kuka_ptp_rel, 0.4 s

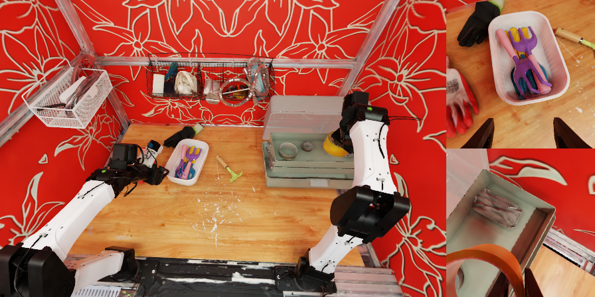R joints -14 103 113 -76 24 39, 374 -471 266, 27 -49 -83, -86 -51 2, 15. L joints -4 67 50 -30 14 14, 323 235 163, 63 -29 -72, -42 -91 1, 60. Camera -98 -34 794, 65 3 -76, 4 -100 -1

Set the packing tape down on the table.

R: PTP_REL {A1 2.48, A2 -10.22, A3 -7.08, A4 -4.12, A5 1.11, A6 2.60}
R: GRIP(0.0)
